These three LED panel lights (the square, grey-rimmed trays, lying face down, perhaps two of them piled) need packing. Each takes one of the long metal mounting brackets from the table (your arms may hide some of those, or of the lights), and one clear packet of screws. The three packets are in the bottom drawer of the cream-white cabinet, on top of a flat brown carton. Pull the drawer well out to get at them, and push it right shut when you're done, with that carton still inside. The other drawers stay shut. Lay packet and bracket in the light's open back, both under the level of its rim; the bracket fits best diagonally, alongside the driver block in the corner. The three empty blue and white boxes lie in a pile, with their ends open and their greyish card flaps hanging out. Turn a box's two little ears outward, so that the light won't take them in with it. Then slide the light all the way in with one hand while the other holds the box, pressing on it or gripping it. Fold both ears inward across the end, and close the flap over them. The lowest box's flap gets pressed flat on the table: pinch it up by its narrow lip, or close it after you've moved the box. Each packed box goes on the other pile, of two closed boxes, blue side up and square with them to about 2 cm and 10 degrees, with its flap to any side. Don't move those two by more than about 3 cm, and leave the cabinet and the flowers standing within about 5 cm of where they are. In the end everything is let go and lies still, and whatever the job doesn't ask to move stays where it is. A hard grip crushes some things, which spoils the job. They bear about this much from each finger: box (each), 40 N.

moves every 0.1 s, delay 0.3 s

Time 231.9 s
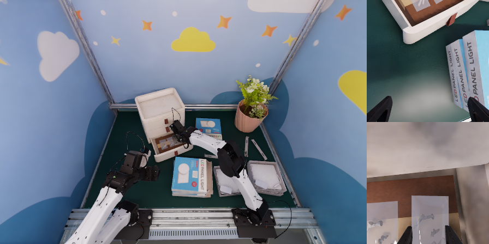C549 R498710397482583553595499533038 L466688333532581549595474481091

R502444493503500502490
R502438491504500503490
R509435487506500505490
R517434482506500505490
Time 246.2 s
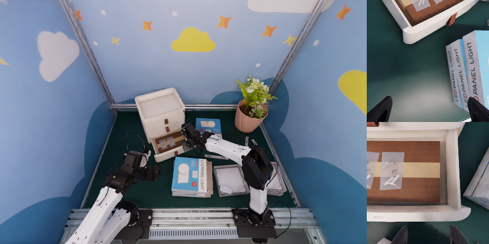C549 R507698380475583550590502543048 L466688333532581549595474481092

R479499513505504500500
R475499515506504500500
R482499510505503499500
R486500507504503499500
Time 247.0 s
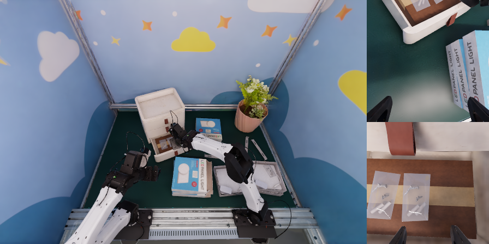C549 R493702386473582551590502544051 L466688333532581549595474481092

R491499506504504499500
R490498507505504499500
R489498507505504499500
R492497505505503499500
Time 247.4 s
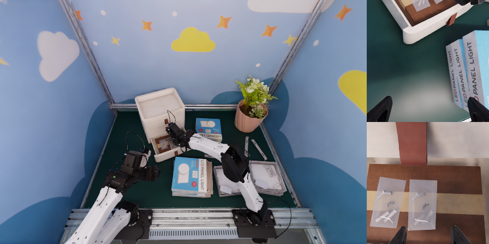C549 R490703387473581551590502544051 L466688333532581549595474481092

R495496505504503499500
R498495504504504499500
R498495505504504499500
R498496505504504499500
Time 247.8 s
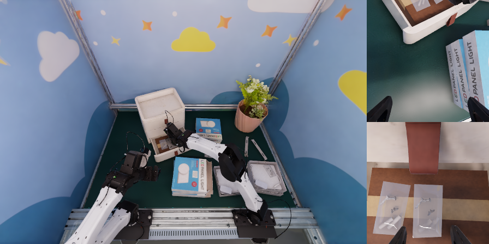C549 R488704387473581551590502544051 L466688333532581549595474481092

R498496505505504499500
R498497503504503500500
R499497502503502500500
R499498502
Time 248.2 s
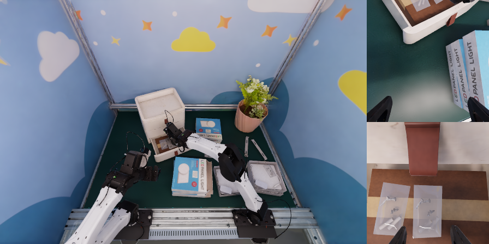C549 R488703388474581553590501543051 L466688333532581549595474481092

R499498503
R499499502
R499499501
hold
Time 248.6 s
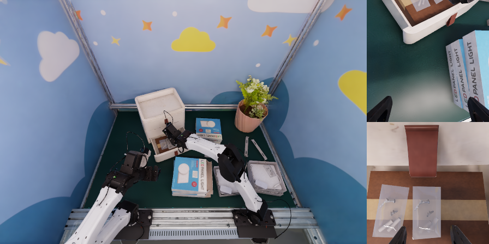C549 R488703388476580555591499541051 L466688333532581549595474481092

hold
hold
hold
hold
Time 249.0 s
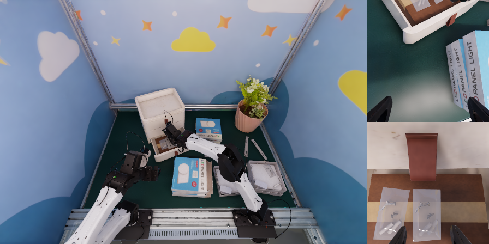C549 R487702388475579556591500541051 L466688333532581549595474481092

R499507502498500499500
R498511505497500499500
R498511505497500499500
R500511505497500498500
R500509503497500499500
R499507504497500499500
R500506502497500499500
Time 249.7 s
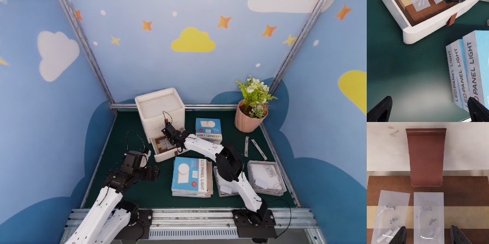C549 R486706389476580555591499541051 L466688333532581549595474481092

R501507502
R502508500
R502509501
R502509501
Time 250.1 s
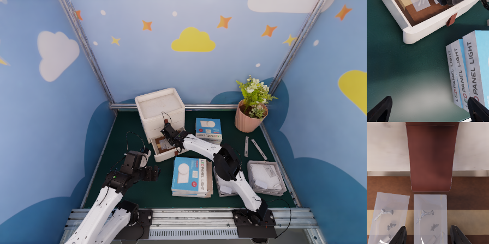C549 R485707390477580555591499541051 L466688333532581549595474481092

R502508501
R502507501
R502506501
R502506501
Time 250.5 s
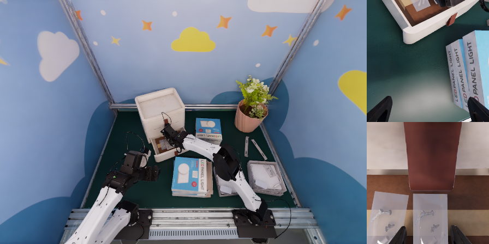C549 R485708390477581554591498541051 L466688333532581549595474481092

R502506501
R502504501
hold
hold
hold
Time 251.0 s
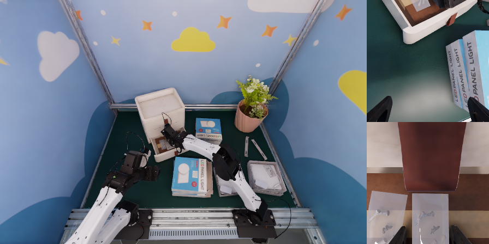C549 R485710390477581553591499541051 L466688333532581549595474481092

hold
R501501500500500500460
R501501500500500500460
R501501500500500500474
R501501499500500500474
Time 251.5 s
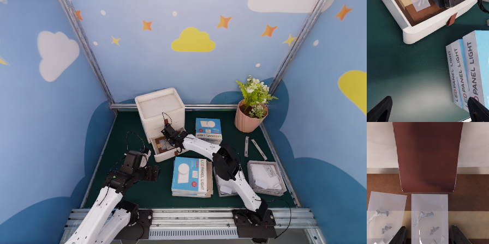C549 R485710390476581553591500541037 L466688333532581549595474481092

R501501499500500500474
R503488497499500499490
R506474494
R506459493500500499490
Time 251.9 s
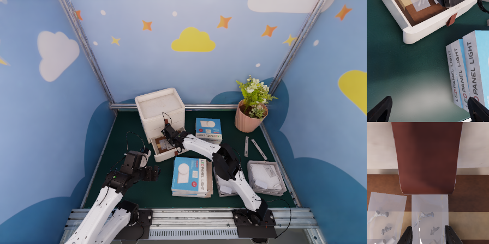C549 R485710391476581553591500541038 L466688333532581549595474481092

R505446492502500500490
R503432493504500503490
R502421493507500505490
R500428496507500506490
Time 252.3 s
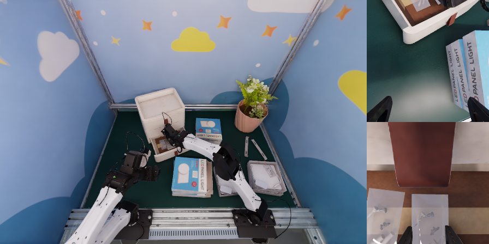C549 R487708389479584551591498541038 L466688333532581549595474481092

R508436493507501506490
R516447489506501504490
R528457484505501503490
R532462483506501504490
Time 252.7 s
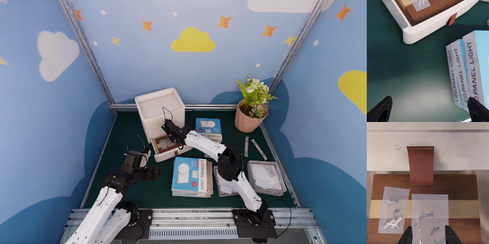C549 R488696389477582553591499541038 L466688333532581549595474481092

R534467483506500504490
R535468487507500505490
R522469494507500505490
R521471493507499505490
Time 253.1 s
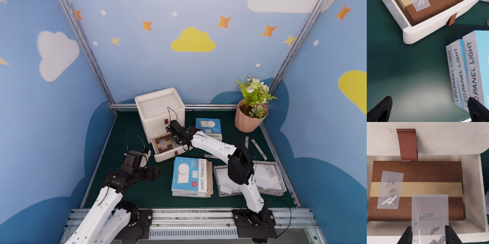C549 R501692380479583551592498540038 L466688333532581549595474481092

R522473490506498505490
R519477490505498503490
R521473491505498504490
R523473490506498505490
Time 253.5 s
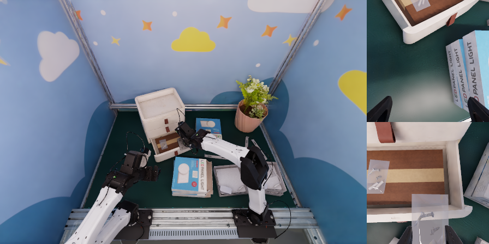C549 R509691376480583552592498539038 L466688333532581549595474481092

R533477484505498504490
R535475483505498504490
R533474484505497504490
R532477484505497504490
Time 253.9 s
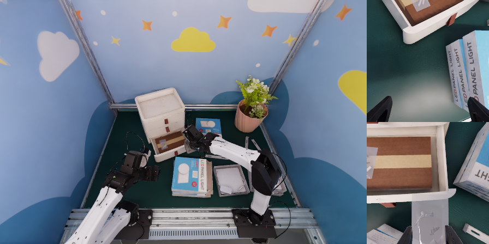C549 R519691372480583552593498538038 L466688333532581549595474481092

R532480483505497503490
R533482483504497503490
R533482483504496503490
R533483483504496503490
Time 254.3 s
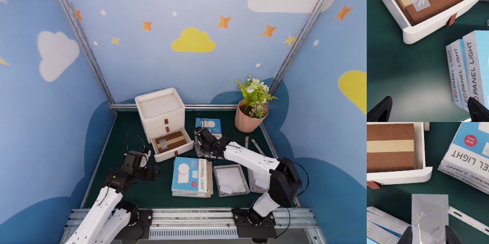C549 R533689366480583552593499537038 L466688333532581549595474481092

R533486481504496502490
R533490480503496501490
R534495479503495500490
R535499479502495500490
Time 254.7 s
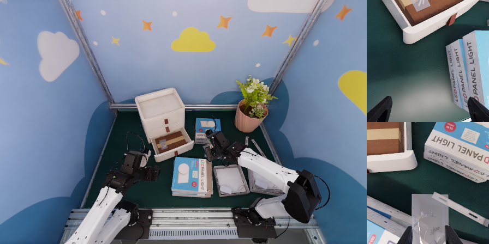C549 R545687361479582553593501537038 L466688333532581549595474481092

R533505478502494500490
R530507479502494500490
R527512480502494500490
R525513482502494500490
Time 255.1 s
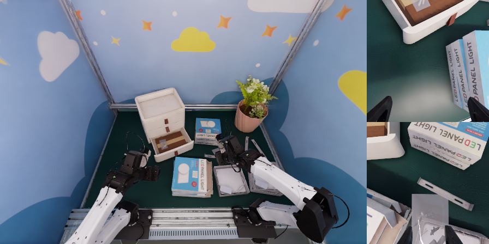C549 R560690354479582554593500536038 L466688333532581549595474481092

R524516485503494500490
R522517488504494501490
R511507494505494501490
R508504496506494502490
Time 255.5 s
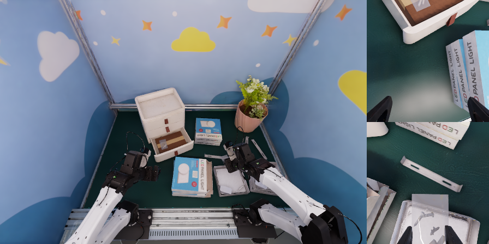C549 R571699347481584551594500535038 L466688333532581549595474481092

R506502499506494502490
R510506497506496502490
R504501499505495501490
R502499500506495501490
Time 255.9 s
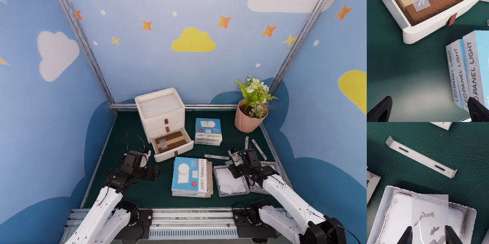C549 R576704344480584550593501536037 L466688333532581549595474481092

R501496502506495501490
R503498501506496501490
R502498501505495501490
R501497501506495501490
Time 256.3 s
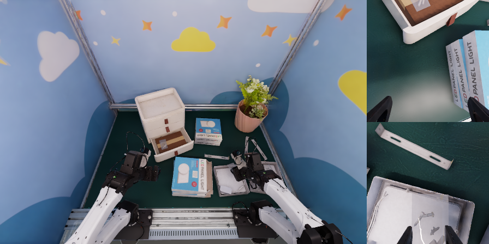C549 R580708342480584550593501536037 L466688333532581549595474481092

R501497502505495501490
R500496502506495501490
R501496502505496501490
R498495502505496501490
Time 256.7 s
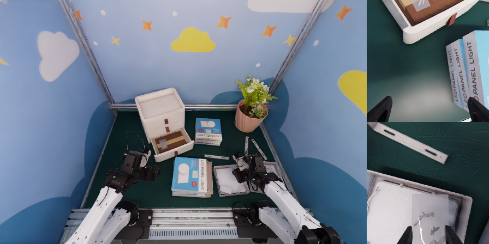C549 R582710341479584550593502536037 L466688333532581549595474481092

R497493503505496501490
R496492504505496500490
R496491504505496500490
R496491504505496500490
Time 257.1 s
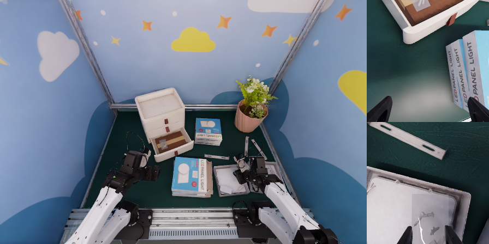C549 R583712340479584550593502536037 L466688333532581549595474481092

R496491504505497501490
R497492504504497501490
R498495503503498501490
R498497502
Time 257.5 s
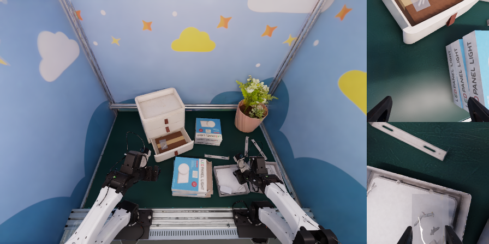C549 R583710341478583552592501538037 L466688333532581549595474481092

R499498502
hold
hold
hold
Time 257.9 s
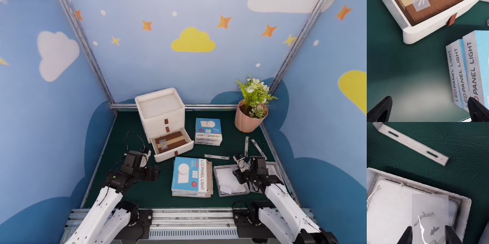C549 R582710341476581553592501540037 L466688333532581549595474481092

hold
R500506501
R499512502501500500490
R499512502
R500514500
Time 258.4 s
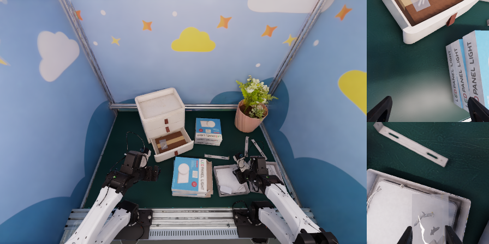C549 R582709342476581554592501540037 L466688333532581549595474481092

R500512500
R500514498499501499490
R500512498
R501511499
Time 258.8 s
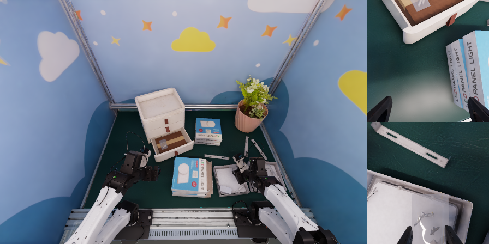C549 R582713342476580555592500540037 L466688333532581549595474481092

R501511499
R501512499
R501512499
R501509499
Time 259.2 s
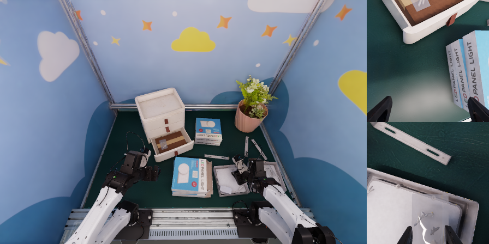C549 R582715342476580555592500540037 L466688333532581549595474481092

R501506499
R501504500
R501505499
R502505498
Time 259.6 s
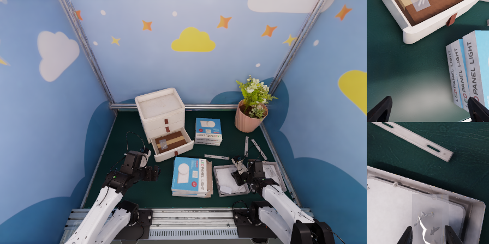C549 R582717342476580555592500540037 L466688333532581549595474481092

R502504497
R502503498
R501502499
R500502499
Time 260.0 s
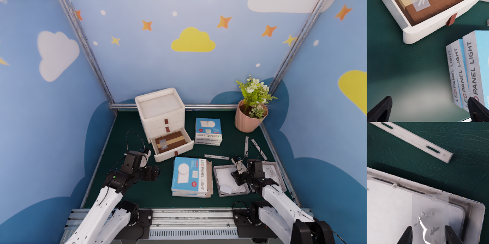C549 R582718342477580555592499540037 L466688333532581549595474481092

hold
hold
hold
hold
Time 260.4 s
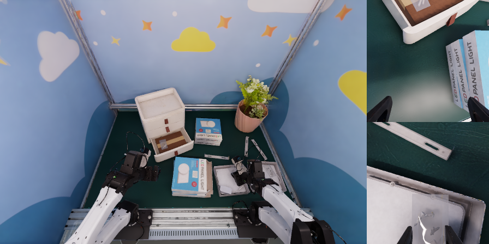C549 R582718342477581554592499539037 L466688333532581549595474481092

R500499500500500500514 L515500502501504499500
R500499500500500500511 L530499504501508499500
R501491489496500500508 L541499505501512499500
R502482479491500500500 L543498508502512499500
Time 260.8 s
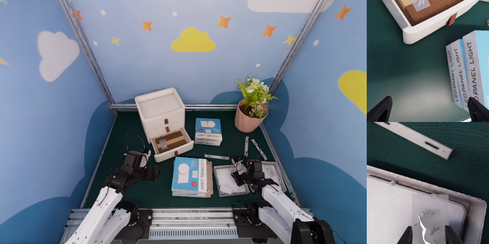C549 R582718342477581554592500539038 L466688333532581549595474481092

R498468481491502501500 L541494510504510499500
R494456490494504503500 L541491511505510498500
R494469491494504503500 L530490511505506497500
R492472491493504502495 L530491511504506497500
